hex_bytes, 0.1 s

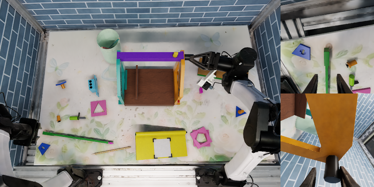R 199 667 324, -98 0 21, -8 -93 -36, 39. L -459 776 36, -1 100 1, 14 -1 99, 33. Camera 868, -2 97 26, 100 2 0

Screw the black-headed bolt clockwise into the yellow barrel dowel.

8008008008007FB7F391D800800800800800800A78
